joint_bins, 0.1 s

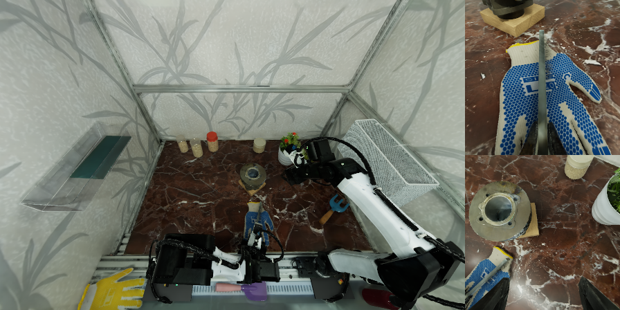R joints 17 77 74 -54 -9 -12, 321 -189 229, 48 29 -83, 50 -87 -2, 70. L joints -91 109 47 -6 -56 -64, 121 -42 31, 81 -25 -53, -29 -96 1, 8. Camera -50 61 798, 64 0 -77, -1 -100 0

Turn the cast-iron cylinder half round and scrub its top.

128 128 128 128 128 128 191 128 128 128 128 128 128 15
